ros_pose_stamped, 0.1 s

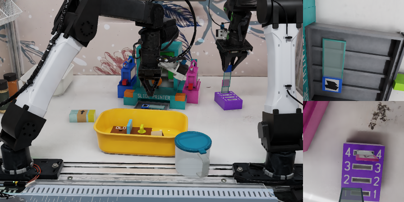R 415 -252 140, 27 9 -96, 27 -96 -1, 26. L 339 1 86, 7 -1 -100, -100 6 -7, 36. Camera -704 -27 467, 93 2 -37, 3 -100 0
right_pose: {position: {x: 0.4153, y: -0.2523, z: 0.1396}, orientation: {x: -0.981, y: -0.133, z: -0.139, w: 0.025}}
right_gripper: {position: 0.0256}
left_pose: {position: {x: 0.3389, y: 0.0008, z: 0.0860}, orientation: {x: -0.683, y: 0.729, z: -0.029, w: 0.021}}
left_gripper: {position: 0.0360}

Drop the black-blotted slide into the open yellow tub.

right_pose: {position: {x: 0.4216, y: -0.2674, z: 0.1316}, orientation: {x: -0.983, y: -0.113, z: -0.143, w: 0.014}}
right_gripper: {position: 0.0186}
left_pose: {position: {x: 0.3588, y: -0.0135, z: 0.0821}, orientation: {x: -0.642, y: 0.763, z: -0.067, w: 0.050}}
left_gripper: {position: 0.0354}
